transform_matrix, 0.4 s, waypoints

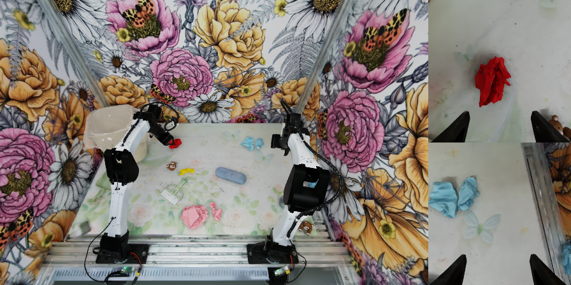R 450 -404 156, 48 -11 -87, -20 -98 1, 71. L 541 186 96, 27 -28 -92, -73 -69 0, 69. Camera -130 -72 878, 64 0 -77, 0 -100 0
right matrix: 0.853 -0.202 0.482 0.450 -0.172 -0.979 -0.106 -0.404 0.493 0.008 -0.870 0.156; gripper: 0.071
left matrix: 0.631 -0.727 0.268 0.541 -0.671 -0.686 -0.281 0.186 0.388 -0.003 -0.921 0.096; gripper: 0.069

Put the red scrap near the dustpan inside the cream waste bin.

right matrix: 0.852 -0.203 0.482 0.450 -0.172 -0.979 -0.108 -0.404 0.494 0.010 -0.869 0.156; gripper: 0.070
left matrix: 0.602 -0.747 0.281 0.550 -0.679 -0.664 -0.313 0.178 0.420 -0.002 -0.907 0.090
